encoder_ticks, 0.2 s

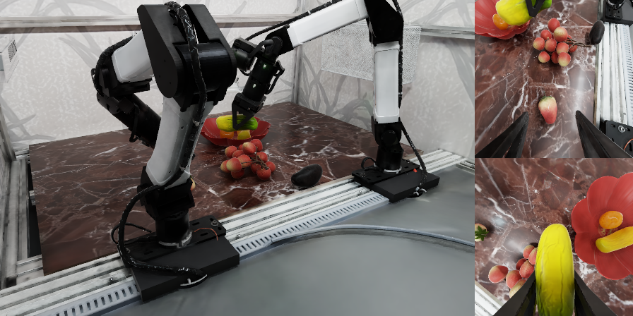R joints 48 100 76 -43 3 7, 283 -6 125, 31 26 -91, 65 -76 0, 43. L joints 9 61 38 -62 42 81, 175 216 125, 16 -65 -74, -97 -26 2, 68. Camera -539 472 445, 79 -45 -41, -50 -87 0
2591,3188,2916,1564,2085,2123,43,2150,2741,2484,1338,2528,2974,68

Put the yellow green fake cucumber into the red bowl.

2526,3238,2981,1552,2045,2028,38,2150,2741,2484,1338,2528,2974,69
